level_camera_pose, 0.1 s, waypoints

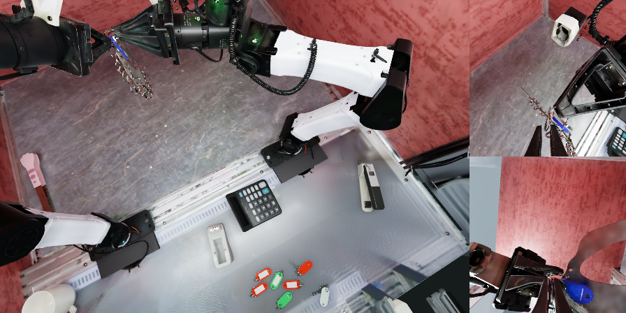R -197 288 314, -98 -14 -14, -15 99 8, 2. L -230 287 292, 27 68 68, 93 0 -37, 7. Camera 714, -2 95 30, 100 2 0
R451572328402486486485599508002 L442572323527568568593500463007

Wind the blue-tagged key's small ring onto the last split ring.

R451572328402487487486599508000 L442572323527568568593501462007
